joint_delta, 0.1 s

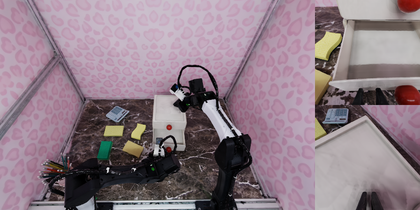R joints 12 113 112 -50 -25 -32, 487 -127 238, 45 54 -71, 79 -61 3, 8. L joints -70 101 63 -17 -51 -50, 262 -30 124, 85 -6 -53, -6 -100 2, 17. Camera -78 -12 896, 65 -1 -76, -1 -100 0

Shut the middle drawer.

R498514490476520503499 L547548468712469648499
